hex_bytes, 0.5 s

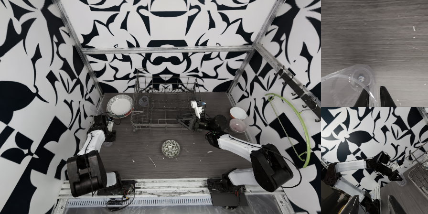R 93 572 381, -98 -19 10, -4 63 78, 35. L -327 814 403, -9 93 35, 100 10 1, 13. Camera 888, 0 78 63, 100 0 0

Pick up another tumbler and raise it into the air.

8008008008008008009548067FF7FC7F68147F8FFF
